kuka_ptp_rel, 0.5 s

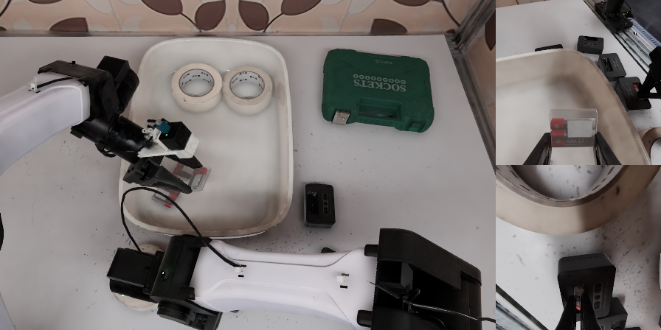R joints 74 116 82 -59 9 5, 125 33 42, 14 -8 -99, 93 -34 16, 3. L joints -17 114 83 -63 56 96, 299 67 128, -29 -78 -55, -94 35 0, 41. Camera 0 2 729, 47 -5 -88, -4 -100 4

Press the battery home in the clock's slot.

R: PTP_REL {A1 0.29, A2 -6.96, A3 -1.59, A4 1.64, A5 1.98, A6 0.29}
R: GRIP(0.0)
L: GRIP(25.1)
